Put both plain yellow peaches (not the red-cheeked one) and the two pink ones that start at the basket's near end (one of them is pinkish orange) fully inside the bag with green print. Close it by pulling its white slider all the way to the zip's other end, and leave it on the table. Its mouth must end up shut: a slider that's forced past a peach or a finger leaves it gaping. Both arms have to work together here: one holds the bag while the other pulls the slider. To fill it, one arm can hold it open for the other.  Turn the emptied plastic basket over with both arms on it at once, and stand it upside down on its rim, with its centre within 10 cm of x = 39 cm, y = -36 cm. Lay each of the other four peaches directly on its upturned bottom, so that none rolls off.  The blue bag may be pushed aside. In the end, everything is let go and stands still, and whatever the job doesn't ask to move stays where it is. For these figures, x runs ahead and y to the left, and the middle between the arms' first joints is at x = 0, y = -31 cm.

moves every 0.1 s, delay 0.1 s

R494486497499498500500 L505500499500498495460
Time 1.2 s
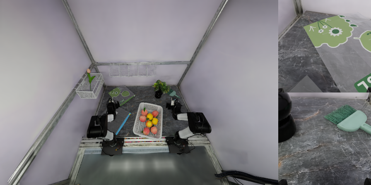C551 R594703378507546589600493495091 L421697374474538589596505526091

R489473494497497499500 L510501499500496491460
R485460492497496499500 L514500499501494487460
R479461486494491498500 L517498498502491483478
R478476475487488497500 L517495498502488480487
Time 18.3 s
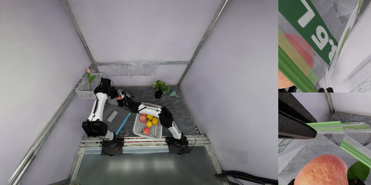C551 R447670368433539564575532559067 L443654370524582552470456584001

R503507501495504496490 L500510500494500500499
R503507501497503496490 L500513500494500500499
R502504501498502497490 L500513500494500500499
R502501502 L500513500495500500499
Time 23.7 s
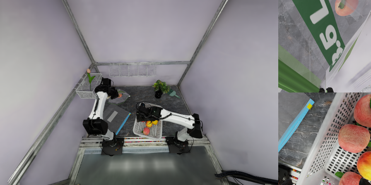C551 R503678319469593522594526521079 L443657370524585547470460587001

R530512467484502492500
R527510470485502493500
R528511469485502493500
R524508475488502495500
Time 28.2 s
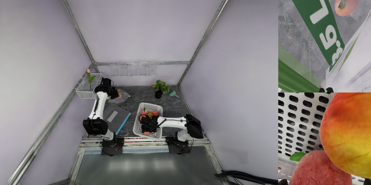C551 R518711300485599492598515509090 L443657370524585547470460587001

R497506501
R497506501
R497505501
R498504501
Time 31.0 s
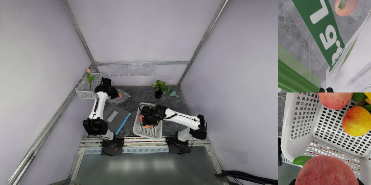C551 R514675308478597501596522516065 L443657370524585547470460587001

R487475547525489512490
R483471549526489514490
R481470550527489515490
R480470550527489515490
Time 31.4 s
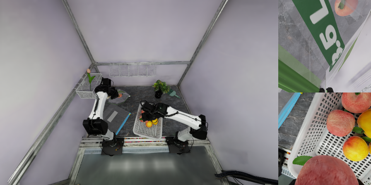C551 R511671318469594514593526528065 L443657370524585547470460587001

R480470550528489515490
R480471549528489515490
R480469549528489515490
R479466549528489516490
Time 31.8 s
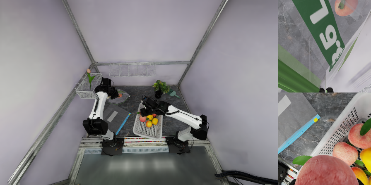C551 R505667332455584530585529544065 L443657370524585547470460587001

R478463549529489516490
R477463547528488517490
R476462546528488517490
R473463543528487518490
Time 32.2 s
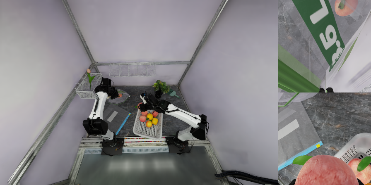C551 R501661346443571542577528557065 L443657370524585547470460587001

R469464540529487517490
R463468532529487517490
R459469525529487517490
R455469515530487518490
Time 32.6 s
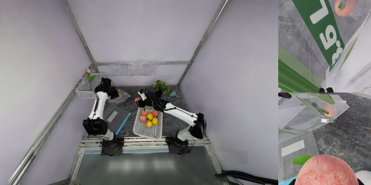C551 R494657354432556548568525569065 L443657370524585547470460587001

R452467508530488518490
R451466503528489518490
R449466499527490517490
R453468500521493515490
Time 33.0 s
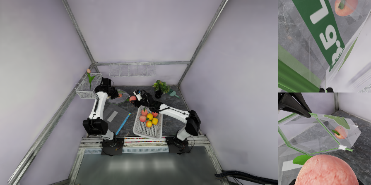C551 R480656357421537549558516580065 L443657370524585547470460587001

R457469504517495512490
R461467507513498511490
R463464509511499510490
R467471509508501509490
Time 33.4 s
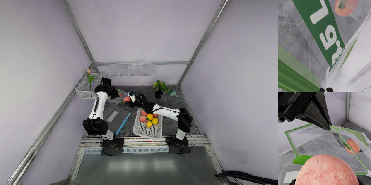C551 R465655356416528546551511585065 L443657370524585547470460587001

R469480511506503507490
R473492513502506505490
R477500515500508504490
R481506517497509504490
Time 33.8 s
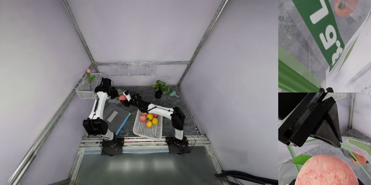C551 R457655358416525548552511585065 L443657370524585547470460587001

R483509517495510503490
R486512518492513503490
R488513517489515503490
R493506512492513503490
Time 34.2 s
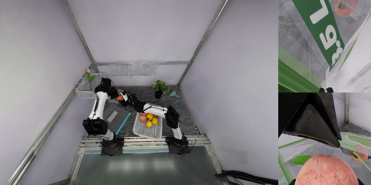C551 R450663363421531554560517578065 L443657370524585547470460587001

R495506511492513503490
R497506511492513503490
R496506512492513503490
R497504510494511503490
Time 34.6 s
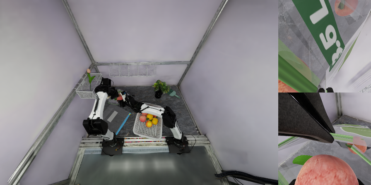C551 R449667365428537558568524569065 L443657370524585547470460587001

R498504508494510502490
R499502507495509502490
R498501507495509502490
R498502507496508502490
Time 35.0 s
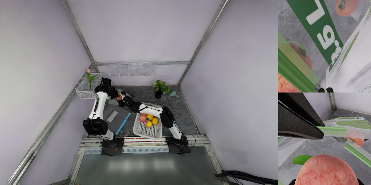C551 R448671366432542561573528562065 L443657370524585547470460587001

R497503507496508502490
R497504507496508502490
R498501506497507502490
R499498505499505502490
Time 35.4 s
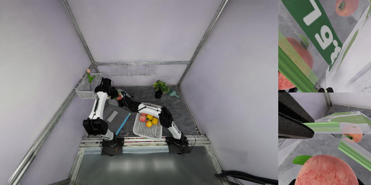C551 R448673367436546562577530557065 L443657370524585547470460587001

R499495504501504503490
R499493505502503503490
R498492505502503503490
R498492504502503503490
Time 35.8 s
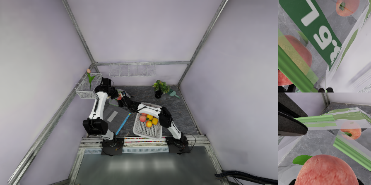C551 R448674367437547562577531555065 L443657370524585547470460587001

R498492504502502503490
R498494503
R498495502
R498495502
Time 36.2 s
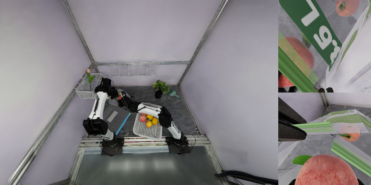C551 R448673368438545564578531554065 L443657370524585547470460587001

R499496501
R499497500
hold
hold
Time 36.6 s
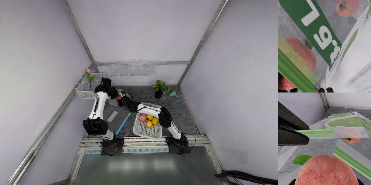C551 R448672368437544564578532554065 L443657370524585547470460587001

hold
hold
R500501500500500499514
R500501500500500499514
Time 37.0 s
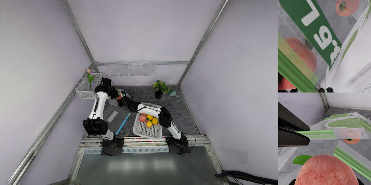C551 R448672368437544564578532554067 L443657370524585547470460587001

R500501500500500499510
hold
R501503500
R501503500
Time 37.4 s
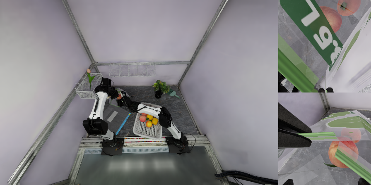C551 R447672368437543564577532554077 L443657370524585547469460587001

R501502500
R501502500
R509493493
R517484486
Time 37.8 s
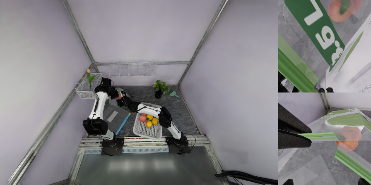C551 R448672368437543564578532554077 L443657370524585547469460587001

R527477479
R534464475
R540454477501500503500
R544455480502501505500
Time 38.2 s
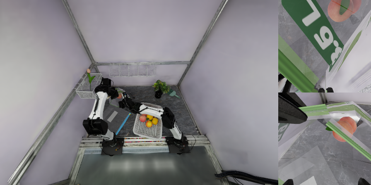C551 R455669362438547563578530554077 L443657370524585547469460587001

R547467482501500503500
R547477484
R546484485500498499500
R545487483500496497500
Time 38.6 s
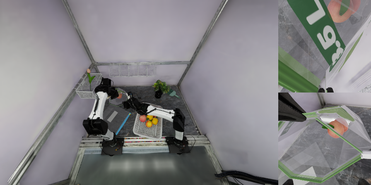C551 R467663356438547563579530554077 L443657370524585547469460587001

R545492483498493492500
R546500481496491487500
R546508478495489482500
R546517474493487479500
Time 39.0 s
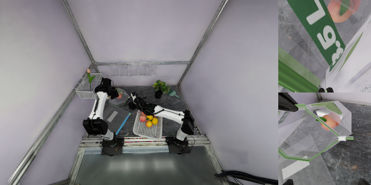C551 R480661352440554559578524557077 L443657370524585547469460587001

R547522472492486477500
R548523471492486476500
R550523471492486476500
R551523470492485476500
